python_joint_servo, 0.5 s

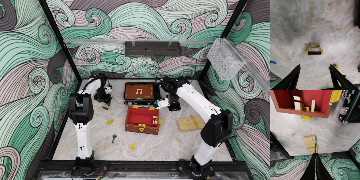R joints 27 102 97 -86 12 -63, 297 -189 187, 9 -19 -98, 100 1 9, 3. L joints -4 126 106 -71 0 18, 420 275 75, -1 0 -100, -38 -93 0, 74. Camera -139 40 871, 65 1 -76, 0 -100 0
right.servo_j([0.476, 1.775, 1.687, -1.504, 0.204, -1.093])
right.gripper.move(0.003)
left.servo_j([-0.071, 2.192, 1.845, -1.241, 0.001, 0.317])
left.gripper.move(0.074)

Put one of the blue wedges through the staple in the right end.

right.servo_j([0.641, 1.881, 1.814, -1.545, 0.167, -0.847])
right.gripper.move(0.000)
